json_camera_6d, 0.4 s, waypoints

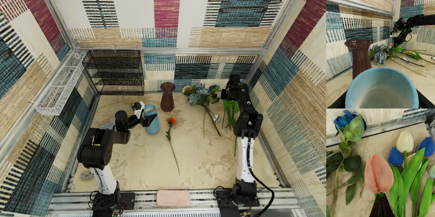R 449 -78 1091, 11 16 98, 97 20 -14, 3. L -69 15 878, 81 -46 36, 58 63 -52, 77. Camera 884, 0 -62 -78
{"right": {"position": [0.449, -0.078, 1.091], "rotation": [0.219, -0.967, 0.129, 0.970, 0.201, -0.139], "gripper": 0.003}, "left": {"position": [-0.069, 0.015, 0.878], "rotation": [-0.012, -0.632, -0.775, 0.583, 0.625, -0.519], "gripper": 0.077}}

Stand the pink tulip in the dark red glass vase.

{"right": {"position": [0.450, -0.082, 1.090], "rotation": [0.216, -0.969, 0.117, 0.970, 0.199, -0.142], "gripper": 0.000}, "left": {"position": [-0.070, 0.015, 0.878], "rotation": [-0.012, -0.631, -0.776, 0.584, 0.625, -0.518], "gripper": 0.035}}
